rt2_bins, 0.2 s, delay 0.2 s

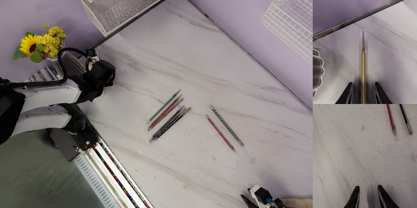R 317 -276 38, 6 71 -70, 100 -9 -1, 28. L 199 429 19, 33 60 -73, 87 -49 -1, 29. Camera 139 -3 779, 19 23 -96, 77 -64 0

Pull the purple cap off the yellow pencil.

0 128 128 128 128 128 128 179 128 128 126 128 128 128 172
